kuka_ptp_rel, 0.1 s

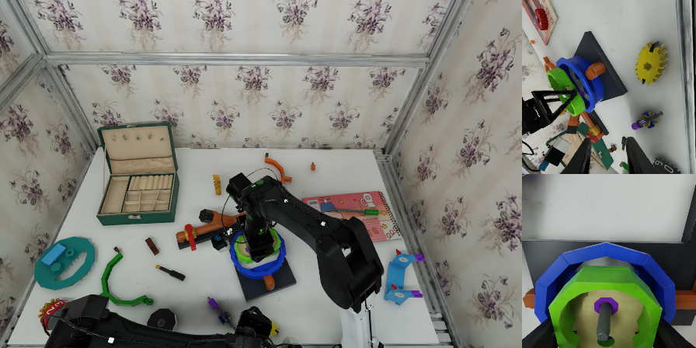R joints 38 114 93 -68 -5 -72, 286 -53 89, -3 9 -100, 94 35 1, 77. L joints -96 107 85 -67 -44 15, 83 -56 131, 69 -7 -72, -67 31 -68, 32. Camera -113 -62 867, 65 -1 -76, 0 -100 2

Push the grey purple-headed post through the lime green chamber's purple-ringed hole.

R: PTP_REL {A1 -0.01, A2 -0.01, A3 0.05, A4 -0.11, A5 0.00, A6 -0.01}
R: GRIP(36.4)
L: GRIP(32.0)
